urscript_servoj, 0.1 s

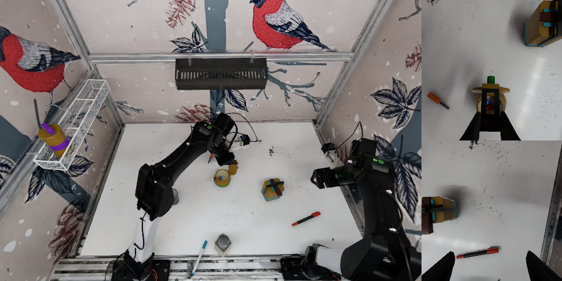R joints -23 72 69 -65 -12 -30, 266 -375 189, 40 8 -91, 17 -99 -1, 80. L joints -36 122 120 -65 15 32, 369 -28 165, 12 -40 -91, -95 -31 1, 22. Camera -119 49 883, 64 0 -77, -1 -100 -1
servoj([-0.3940, 1.2583, 1.2061, -1.1417, -0.2173, -0.5217]) # right
rq_move(30) # right
servoj([-0.6345, 2.1300, 2.0863, -1.1415, 0.2583, 0.5512]) # left
rq_move(194) # left

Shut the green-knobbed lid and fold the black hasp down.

rq_move(29) # right
servoj([-0.6109, 2.0515, 1.9534, -1.0170, 0.3086, 0.5720]) # left
rq_move(204) # left
